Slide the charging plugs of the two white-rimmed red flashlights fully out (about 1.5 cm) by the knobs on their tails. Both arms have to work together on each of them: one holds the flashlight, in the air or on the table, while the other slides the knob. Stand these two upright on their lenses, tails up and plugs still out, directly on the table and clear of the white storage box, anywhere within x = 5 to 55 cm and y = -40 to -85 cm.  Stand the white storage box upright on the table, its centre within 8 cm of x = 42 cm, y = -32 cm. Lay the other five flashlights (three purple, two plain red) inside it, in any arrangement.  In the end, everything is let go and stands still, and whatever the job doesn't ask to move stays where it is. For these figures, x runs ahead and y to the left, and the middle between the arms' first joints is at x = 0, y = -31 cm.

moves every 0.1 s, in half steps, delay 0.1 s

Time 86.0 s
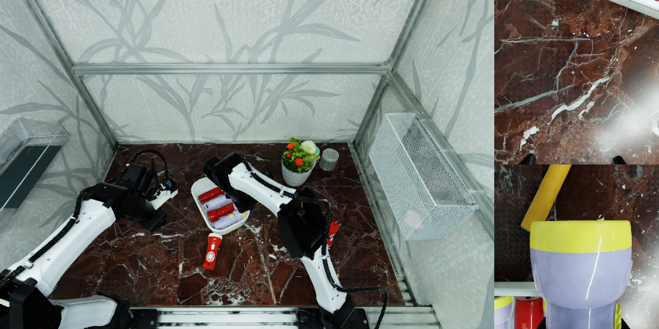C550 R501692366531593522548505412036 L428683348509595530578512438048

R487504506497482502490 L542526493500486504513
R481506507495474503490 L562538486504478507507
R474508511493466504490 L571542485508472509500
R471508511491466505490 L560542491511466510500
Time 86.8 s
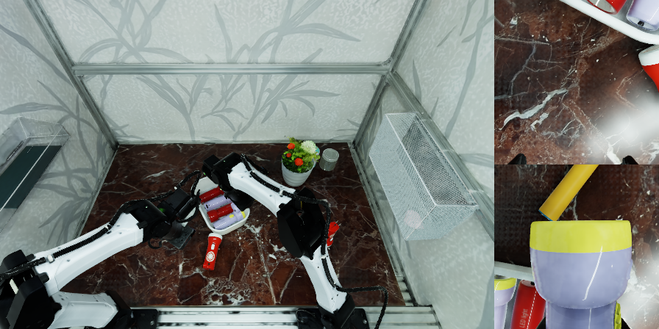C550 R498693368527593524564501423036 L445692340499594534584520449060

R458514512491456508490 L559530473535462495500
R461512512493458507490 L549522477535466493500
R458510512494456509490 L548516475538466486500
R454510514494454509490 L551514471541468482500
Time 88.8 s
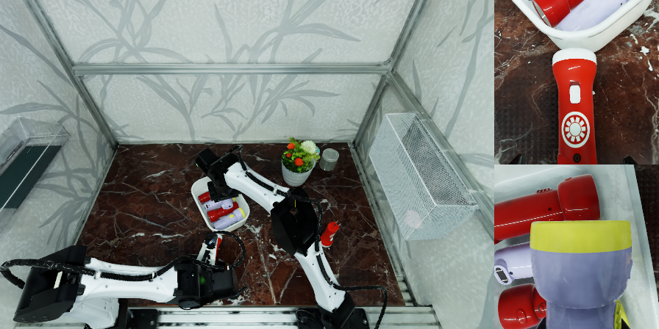C550 R478696377495595530595496530036 L468701322500572570598515484060

R460558508507462512490
R475570501504474510490
R478554502506482513490
R470528512508488516490
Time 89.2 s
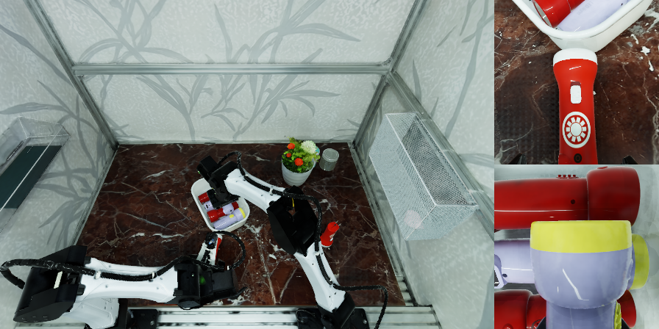C550 R477706377492595529589494544036 L468701322500572570598515484060

R470514512509490518490
R472504508505492516490
R476502503502492515490
R480504498501494513490
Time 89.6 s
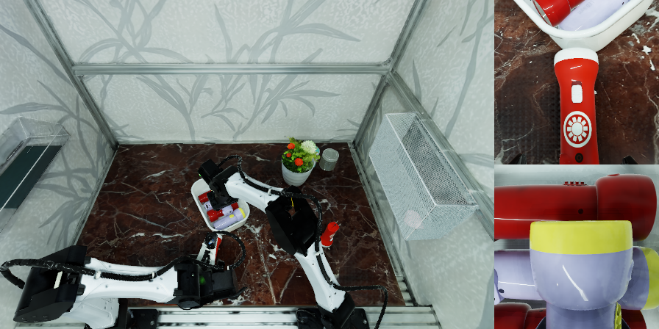C550 R475709378490594532589494546036 L467701322500572570597516484060

R482504497500494512490
R482504497500494512514
R482504497500494512509
R483504499499494510508
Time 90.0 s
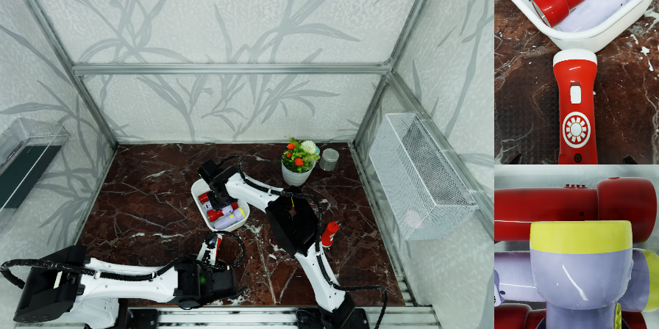C550 R475709378488594532588495546041 L468701322500572570597515484060

R485494502501496509500
R488462507503498505500
R494440506
R506414506504498500500
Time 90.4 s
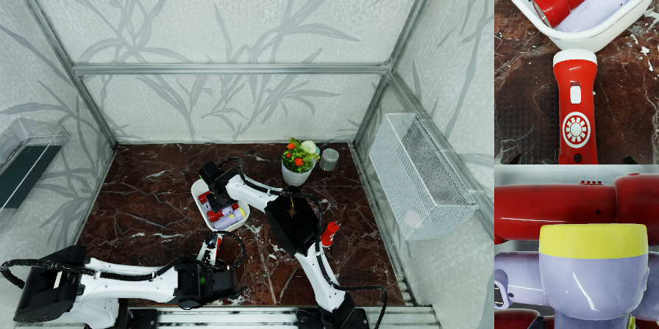C550 R473710377485594531588498548045 L468701322500572570597515484060

R518396506506496499500
R528400499505494497500
R549402500507492493500
R568408503512488488500
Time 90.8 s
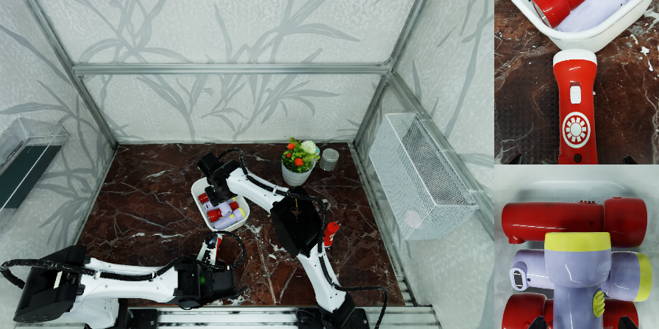C550 R474699378484593533586497550045 L468701322500572570597515484060

R579414503513486483500
R588424498514484480500
R593436495513482476500
R595444491512482474500
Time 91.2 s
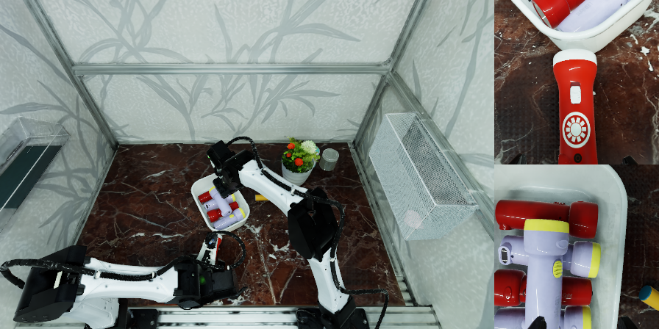C550 R483687379484591537582491556045 L468701322500572570597515484060

R594444489512482474500
R595442487512482474500
R596442484514482473500
R596444481514482473474
